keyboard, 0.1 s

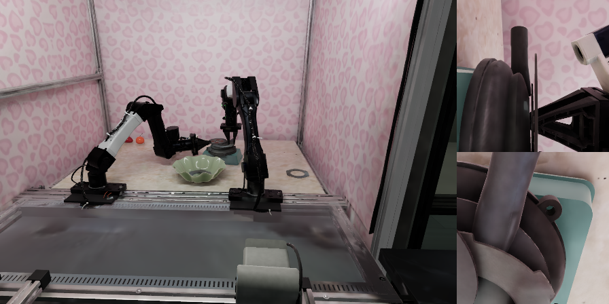R 16 438 1407, 2 100 2, 100 -2 -9, 19. L -99 450 1434, 97 -5 22, -5 -100 -2, 2. Camera 536, 0 33 94, 100 0 0

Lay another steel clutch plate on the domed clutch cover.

R> x11 L> d1 f1 s9 e3 x2
